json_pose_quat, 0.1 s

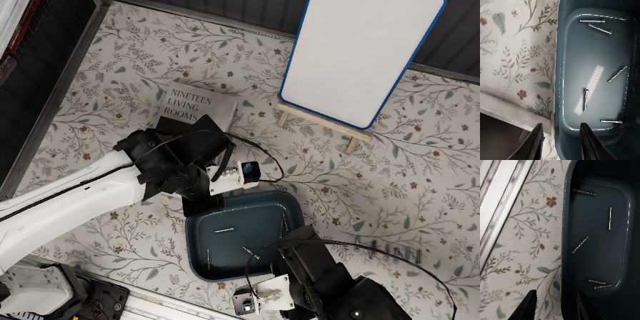R 141 -83 100, 2 35 -94, 88 43 18, 40. L 257 77 96, 3 -33 -94, -89 -44 12, 36. Camera 136 -5 750, 31 8 -95, 27 -96 0
{"right": {"position": [0.141, -0.083, 0.100], "rotation": [0.083, -0.508, -0.843, -0.157], "gripper": 0.040}, "left": {"position": [0.257, 0.077, 0.096], "rotation": [0.136, 0.843, -0.511, 0.102], "gripper": 0.036}}

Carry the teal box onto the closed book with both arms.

{"right": {"position": [0.149, -0.085, 0.084], "rotation": [0.085, -0.499, -0.848, -0.155], "gripper": 0.039}, "left": {"position": [0.264, 0.071, 0.081], "rotation": [0.137, 0.834, -0.525, 0.099]}}
